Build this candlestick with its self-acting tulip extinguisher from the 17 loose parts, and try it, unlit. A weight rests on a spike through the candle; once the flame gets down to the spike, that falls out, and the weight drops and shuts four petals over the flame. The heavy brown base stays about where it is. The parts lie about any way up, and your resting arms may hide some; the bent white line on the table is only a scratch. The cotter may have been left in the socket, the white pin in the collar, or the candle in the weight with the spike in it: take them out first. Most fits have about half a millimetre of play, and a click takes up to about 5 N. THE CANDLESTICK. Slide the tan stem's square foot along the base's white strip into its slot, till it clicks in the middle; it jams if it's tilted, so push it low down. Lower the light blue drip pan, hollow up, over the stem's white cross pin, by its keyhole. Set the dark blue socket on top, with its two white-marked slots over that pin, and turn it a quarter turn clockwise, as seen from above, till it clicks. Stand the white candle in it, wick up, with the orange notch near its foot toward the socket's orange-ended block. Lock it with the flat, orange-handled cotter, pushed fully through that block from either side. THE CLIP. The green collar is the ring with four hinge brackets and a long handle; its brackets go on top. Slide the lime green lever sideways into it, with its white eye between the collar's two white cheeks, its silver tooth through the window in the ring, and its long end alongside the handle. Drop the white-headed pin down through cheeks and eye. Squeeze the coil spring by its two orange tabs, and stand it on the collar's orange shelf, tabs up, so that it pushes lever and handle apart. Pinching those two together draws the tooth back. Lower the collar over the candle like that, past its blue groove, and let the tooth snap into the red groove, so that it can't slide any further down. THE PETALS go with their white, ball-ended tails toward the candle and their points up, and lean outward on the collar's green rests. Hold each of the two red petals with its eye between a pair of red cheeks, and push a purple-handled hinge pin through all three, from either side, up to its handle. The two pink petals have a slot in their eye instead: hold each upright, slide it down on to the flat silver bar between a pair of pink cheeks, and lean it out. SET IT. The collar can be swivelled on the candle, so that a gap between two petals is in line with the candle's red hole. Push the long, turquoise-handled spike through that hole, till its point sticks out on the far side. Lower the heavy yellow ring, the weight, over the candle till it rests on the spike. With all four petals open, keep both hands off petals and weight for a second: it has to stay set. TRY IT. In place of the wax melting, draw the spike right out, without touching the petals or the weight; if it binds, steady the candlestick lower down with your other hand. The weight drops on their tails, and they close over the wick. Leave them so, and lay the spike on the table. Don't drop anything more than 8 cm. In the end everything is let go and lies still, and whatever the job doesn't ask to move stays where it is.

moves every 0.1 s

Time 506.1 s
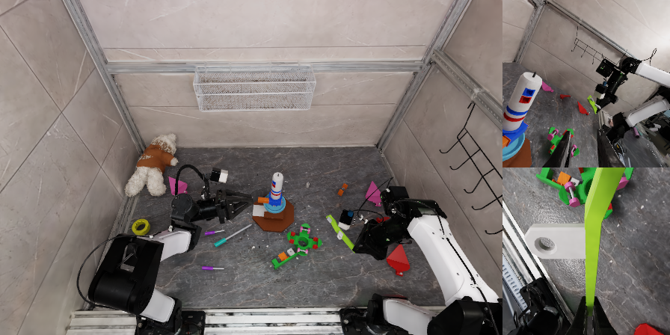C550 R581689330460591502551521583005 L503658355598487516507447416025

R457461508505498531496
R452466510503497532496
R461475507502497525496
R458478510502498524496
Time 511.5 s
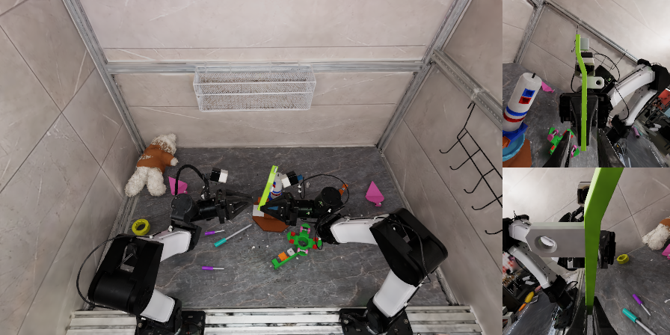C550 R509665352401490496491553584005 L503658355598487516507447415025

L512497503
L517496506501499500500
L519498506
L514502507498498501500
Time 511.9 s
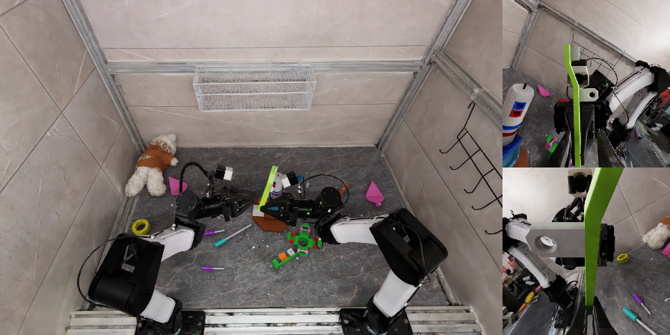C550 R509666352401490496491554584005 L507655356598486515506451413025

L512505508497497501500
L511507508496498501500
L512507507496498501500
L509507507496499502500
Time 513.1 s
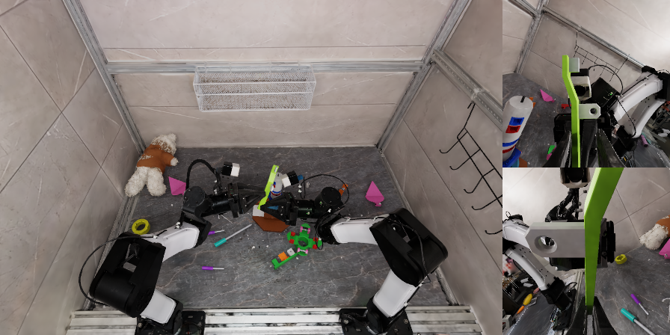C550 R509666353401490498493554584005 L512653358597485519509451413024

R500500497 L508512501495502502500
R500500497 L508512501495502502500
R499499497 L507511501496502502500
R498498496501497500496 L506510499496502502500
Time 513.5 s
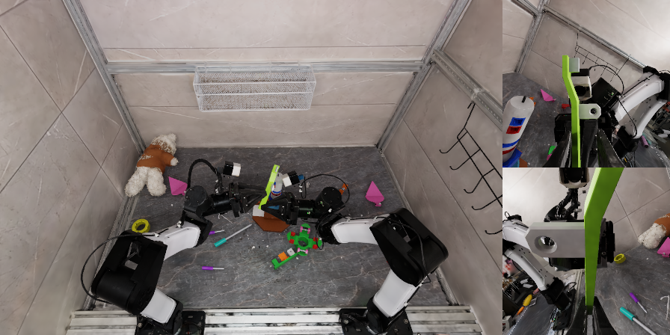C550 R510666354400490499494555583005 L512653359597485519509451413024

R497498495502497500496 L505510499496502502500
R497497495502497500496 L505510498496502502500
R497498495 L495511497496502502500
R497499495502498500496 L488512496496502502500
L481511496497501501500
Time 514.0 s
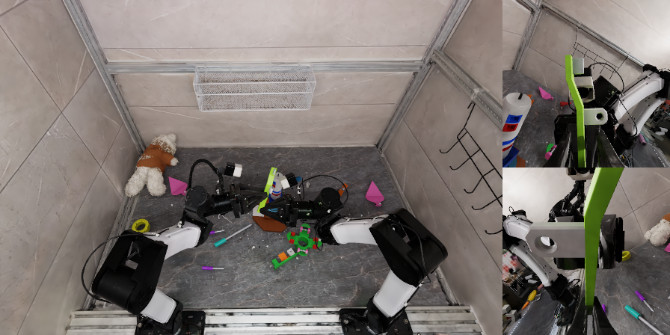C550 R509667351401491495490555583005 L512655358598487518509449414024

R501498504502503501496 L478511495
R501498504502503501496 L480508493
R502498504502503501496 L483504491
R501498504502503501496 L485502490
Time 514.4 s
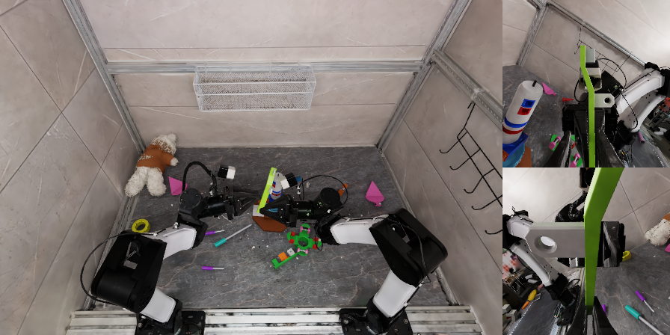C550 R509667351401491495490555583005 L508658358598488518509447416024

R501498504501503501496 L485502491
R501498504 L485501491
R501499503 L485501491
R501499502 L487500491
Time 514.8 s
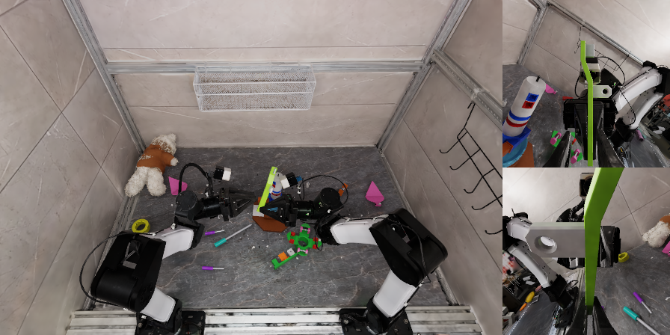C550 R509666352401490496492555583005 L505658358598488518509447416024

L490499491
L492499492
L493499493
L493500493
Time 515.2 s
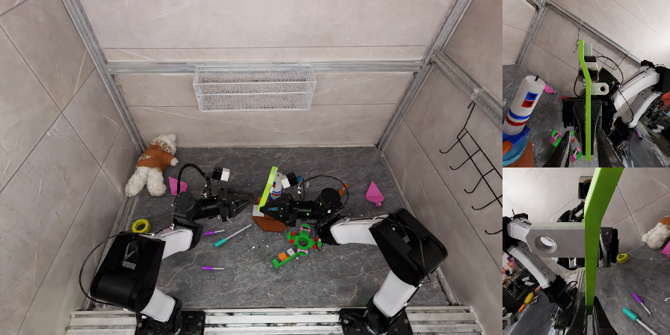C550 R509666352401490497492554584005 L504658357598487517508448415024

L494500494
L494500494
L495499496
L497499497
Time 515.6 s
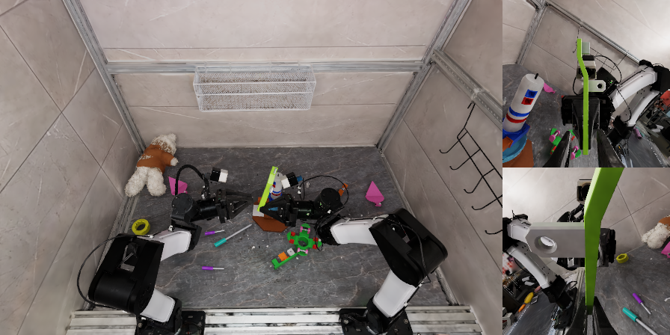C550 R509666352401490497492554584005 L503658356598487517508448415024

L499500498
hold
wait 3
L509499502
L517498503
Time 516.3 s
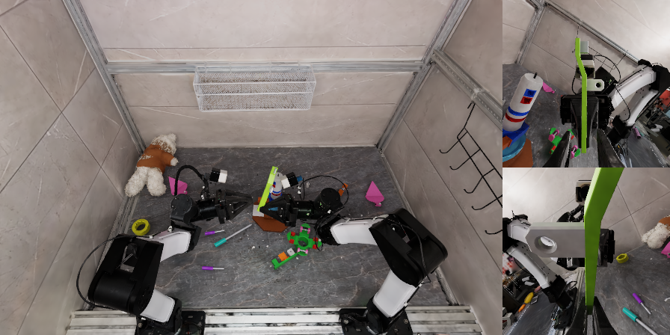C550 R509666352401490497492554584005 L503658355598487517508447415024

L521497505
L519496508
L516496511
L513498513500497500500
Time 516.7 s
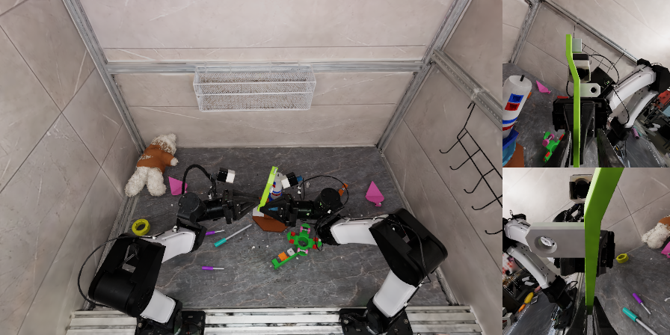C550 R509666352401490497492554584005 L508657354598487515506447415024

L513499512
L510500512
L510502511
L511502511
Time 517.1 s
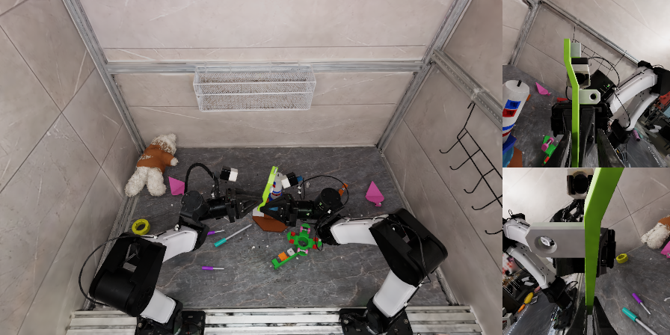C550 R509666352401490497492554584005 L510656355598486516506448415024

L514502511
L514502510
R499500497 L513502508
R498501495 L511503506
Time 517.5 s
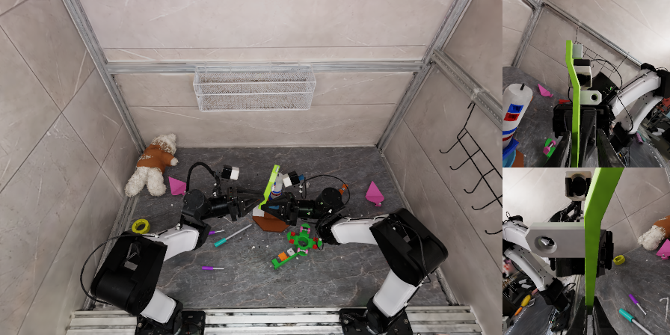C550 R510666354401489500494554584005 L511656357597486518508448415024

R498501495 L511503505
R497501495 L511503505
R497500495500497499496 L510502505
R497500495500497499496 L510503505
R497500494500497499496 L510503505
R497500495500497499496 L510503504
R497500495 L501504503
R498500495 L493505503
R498500495 L489506502
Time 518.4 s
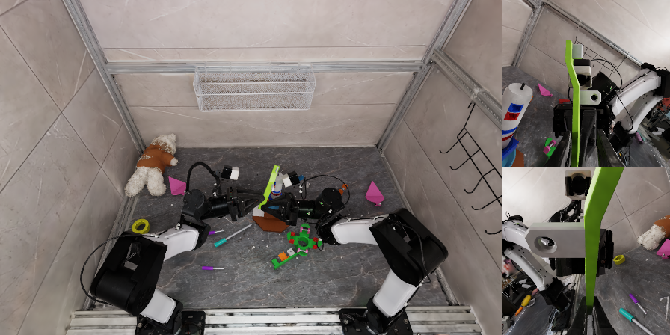C550 R509666353401490499493554584005 L511656357598487517508448415024

R498500496 L487506500
L487506498
R501497503 L489504497
R501496503502502501496 L491502496
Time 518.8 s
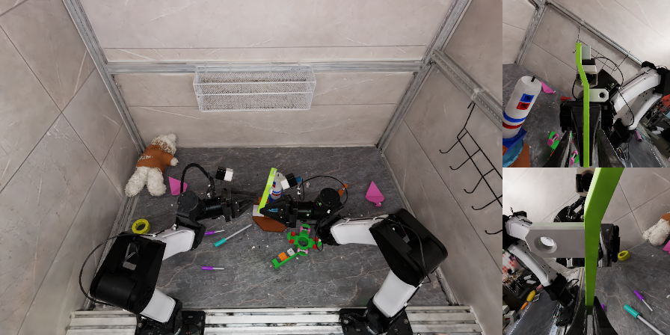C550 R509667351400491496491555583005 L507658357598487518508447416024

R501496503502502501496 L491500496
R501497504 L491500496
R501498504 L491500496
R501498504 L493500497
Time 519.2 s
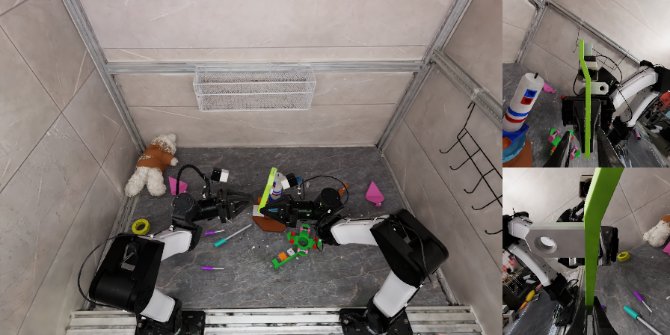C550 R509667351401491496491554584005 L503659356598487517508447416024

R500498503 L496499498
R500499502 L499499498
R500499502
R500499502
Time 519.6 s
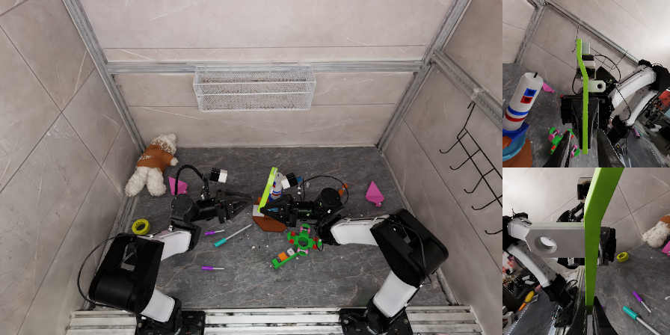C550 R509666351400491497492554584005 L503658356598487517507447416024

hold
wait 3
L509499501
L517498502
L521497505
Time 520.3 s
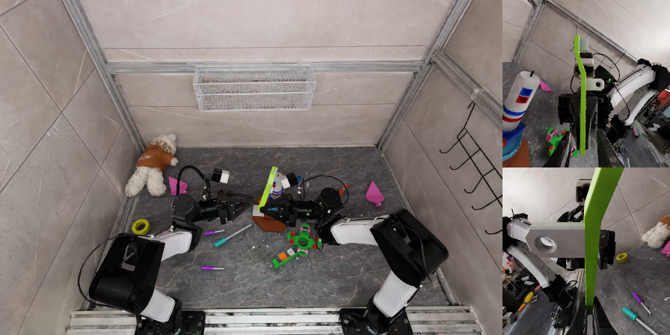C550 R509666352401490497492554584005 L505659354598487515506446416024

L519496507
L515495511501497500500
L513497512501496500500
L513497512501497500500
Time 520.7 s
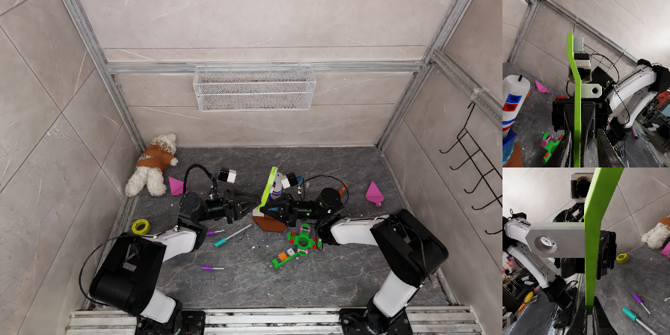C550 R509666352401490497492554584005 L509657354598487514505447415024

L510499511
L510500512
L511502511
L513502511
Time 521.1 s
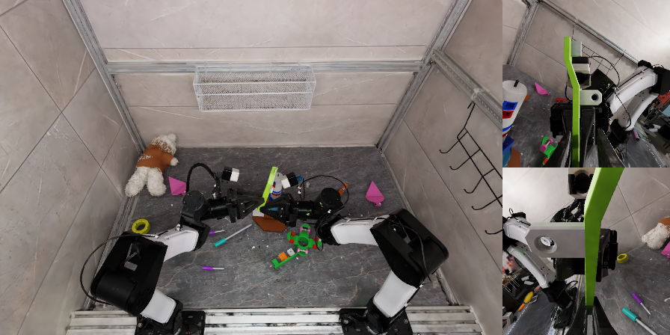C550 R509666352401490497492553584005 L511656355598486515505448415024

L512502511
L509502511
L506502511
L505503510
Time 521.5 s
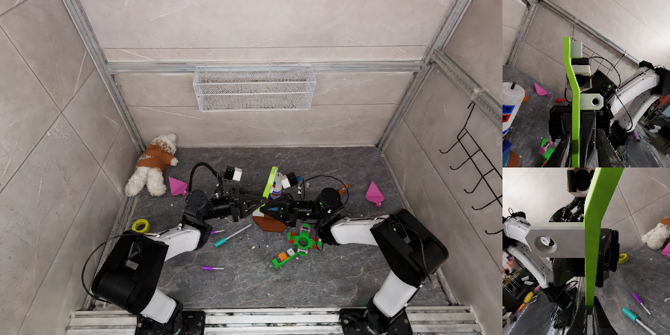C550 R509666352401490497492553584005 L513656355598486515506448415024

L505503510
L505503509
L505503509
L504502507
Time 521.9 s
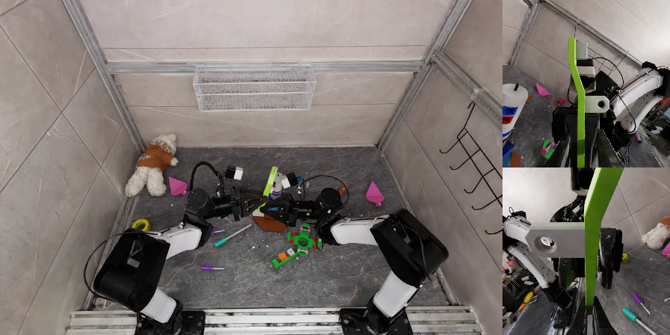C550 R509666352401490497492553584005 L514657357598487516507447415024

L502501504
L501500502
hold
hold
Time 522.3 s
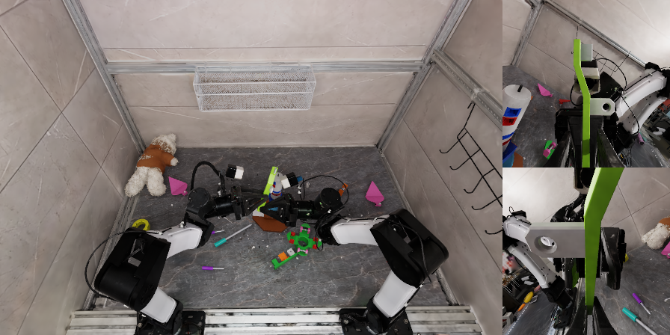C550 R509666352401490497492553584005 L514657358598487517508447415024

hold
hold
L500500500500500500476
L500500500500500500476
L500500500500500500492
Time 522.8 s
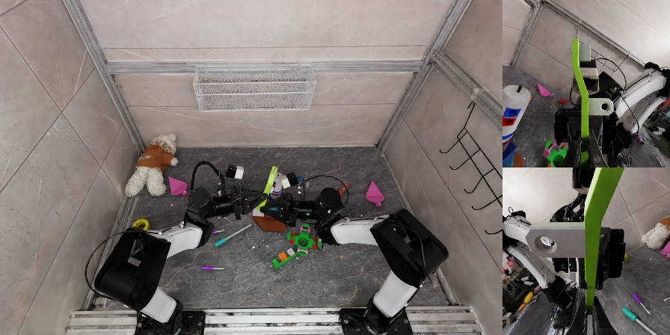C550 R509666352401490497492554584005 L514657358598487517508448415005

hold
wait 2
R500500499500500500516
R500500499500500500516
R500500499500500500513
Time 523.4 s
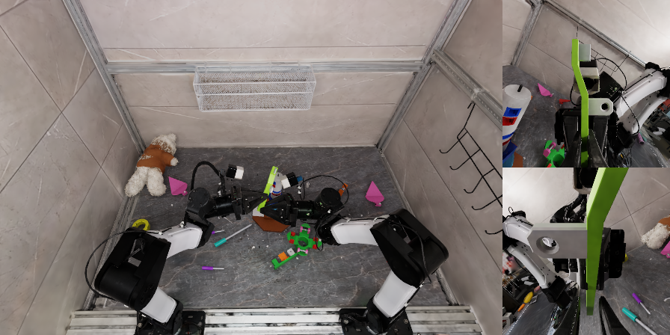C550 R509666352401490497492554584019 L514657358598487517508447415005

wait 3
R509501501
R518502501
R529504500500500499500
R537506497
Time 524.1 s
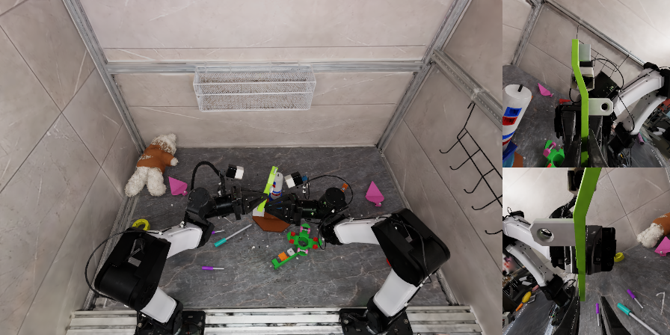C550 R514668354400491499495554584019 L514657358598487517508447415005

R539511491504499495507
R538514486508499491507
R533515484510498489500
R532523484510498487507 L502511498501500506496
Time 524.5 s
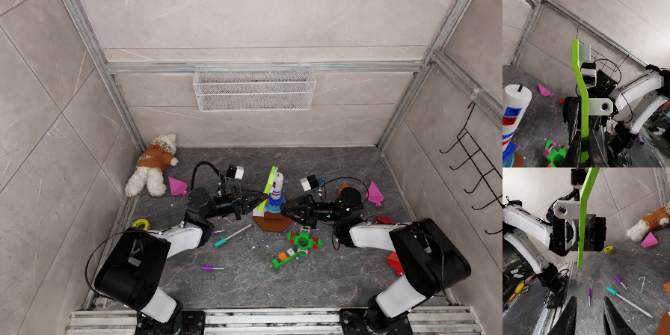C550 R526670353400498502501547588027 L514657358598488517508447415005

R532534484509499484507 L504523498501500512496
R529537485505499485500 L504526497501500514496
R529539482505499484507 L504527495503499517496
R531541481506499484507 L504528494504499519496
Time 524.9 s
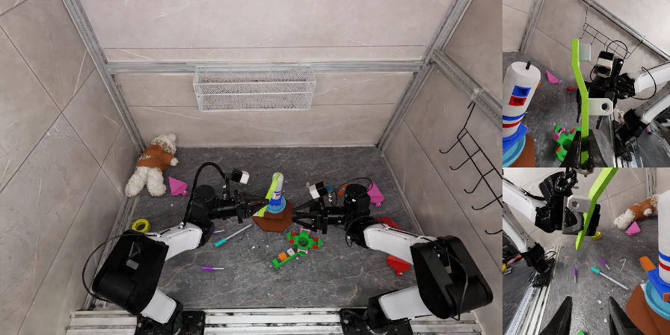C550 R534677352401510506509538592034 L515665358598499517514448416005

R529535482505499486500 L504526495504499518496
R530532482507498486507 L504531496503499519496
R530530482509498485507 L503536496502499520496
R527525484508499487500 L502531495502500518496
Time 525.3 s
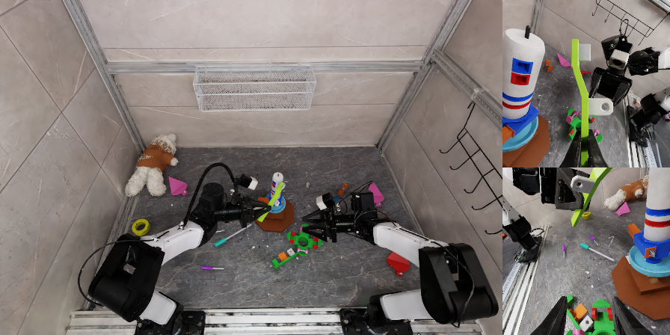C550 R544688350403524509516529594044 L517674357597517519525454415005

R529526483509499486507 L502531495503500519496
R530526483510500486507 L502532495503499520496
R528523485509500487500 L502530495503500518496
R528524484509500486500 L501534495502499519496
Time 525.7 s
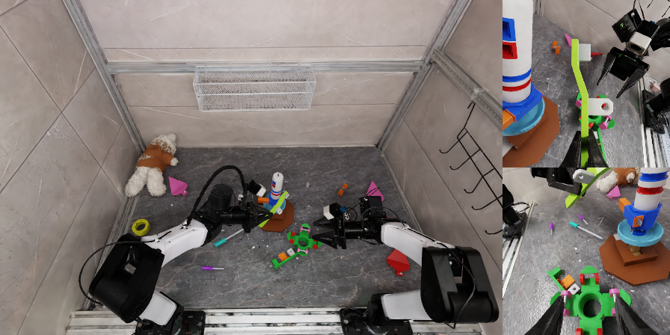C550 R554696348408537515522516596050 L519682356592534520533461414005

R530528482508499485500 L501537497502499520496
R527527481506500487500 L501534497501499518496
R514528483504499490500 L501538497501499521496
R501528484502498493500 L501541497502499523496
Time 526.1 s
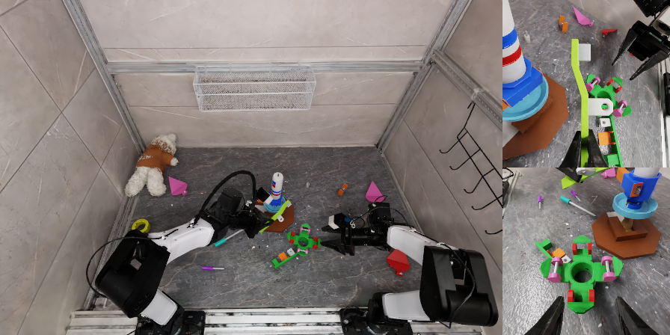C550 R562704346415548521526503597050 L521693355583552522541471414005

R497519489501498497500 L502546497502499526496
R497510494 L501549496502498527496
R497504496 L498544498502497525496
R497503493 L497537499502497522496
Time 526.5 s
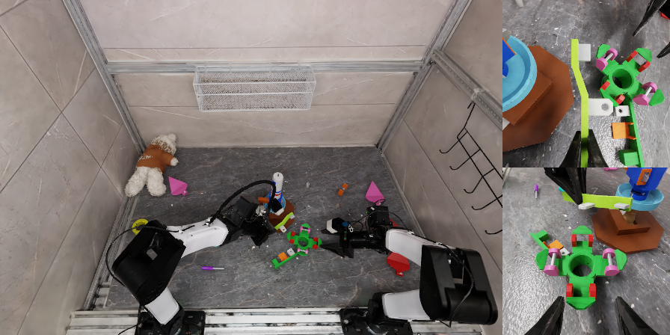C550 R563707346416550523525498597050 L523707353567570523547484413005

R497503492497499501500 L496528500502498518496
R496503491496499501500 L496523500501498515496
R497503491496499501500 L497521498501499513496
R498502493496499501500 L498521497500499512496
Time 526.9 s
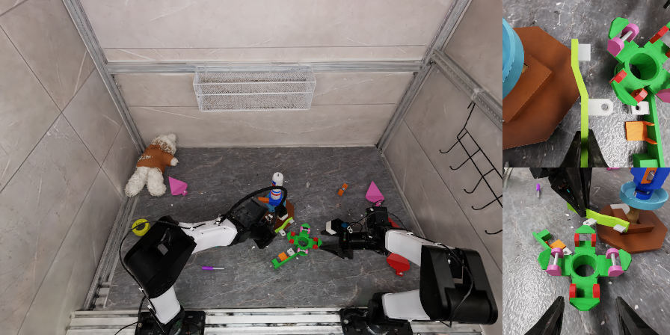C550 R562708345416550521524500597050 L523714354556579526550493414005

R499501495497500501500 L499521495500499511496
R499500497 L499520494500499510496
R499500498 L501516491499499508496
L502512489499499505496
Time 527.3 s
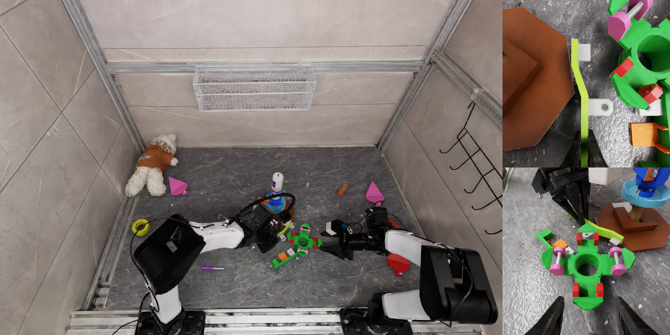C550 R562708344416550521524501597050 L524719352549583527550499413005

L503509489499499503496
L503508490498498502496
L502509491498498502496
L501509491498498501496
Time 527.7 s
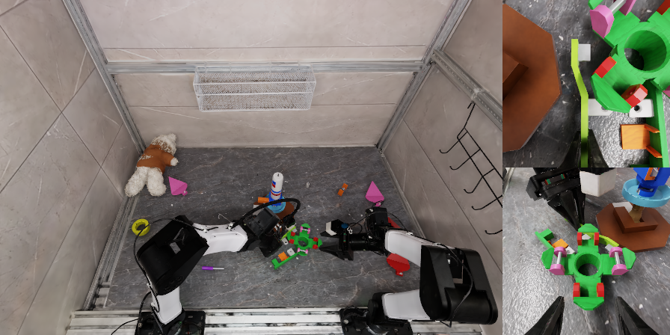C550 R562708344416550521524501597050 L526720349547584526549500413005

L501509491498498501496
L501508491498498500496
L499509492497498501496
L497509493497498501496
